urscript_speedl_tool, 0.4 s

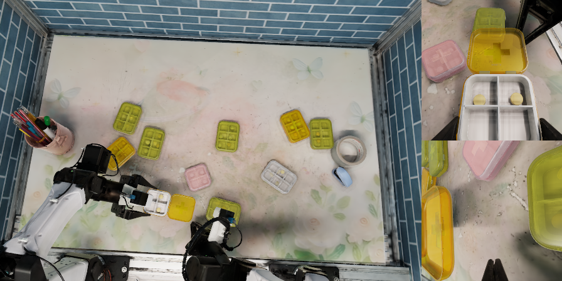R -46 908 -42, -46 65 60, 69 69 -21, 1. L -174 868 30, 77 61 -19, -22 -1 -97, 71. Camera 948, 0 97 23, 100 0 0

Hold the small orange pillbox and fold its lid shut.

speedl(in_tool([0.017, -0.027, 0.031, 0.00, 0.00, 0.00]), a=5) # right
rq_move(250) # right
speedl(in_tool([-0.006, 0.000, 0.005, 0.00, -0.01, -0.01]), a=5) # left
rq_move(72) # left
